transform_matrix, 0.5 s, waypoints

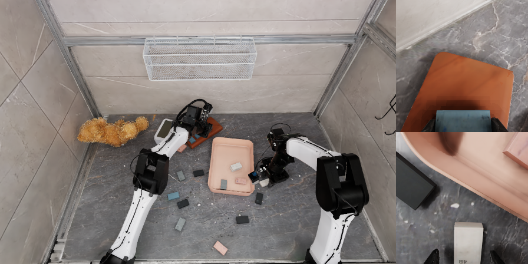R 343 -231 28, -6 14 -99, 93 37 0, 43. L 627 15 47, 61 -43 -66, -58 -82 1, 43. Camera -122 55 885, 65 0 -76, -1 -100 -1
right matrix: -0.368 0.928 -0.058 0.343 0.917 0.373 0.140 -0.231 0.151 -0.001 -0.989 0.028; gripper: 0.043
left matrix: 0.545 -0.575 0.610 0.627 -0.378 -0.818 -0.434 0.015 0.749 0.006 -0.663 0.047; gripper: 0.043

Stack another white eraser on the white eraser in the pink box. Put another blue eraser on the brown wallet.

right matrix: -0.351 0.935 -0.060 0.344 0.924 0.356 0.141 -0.229 0.153 -0.006 -0.988 0.016
left matrix: 0.544 -0.575 0.611 0.627 -0.378 -0.818 -0.434 0.015 0.749 0.005 -0.663 0.047; gripper: 0.030
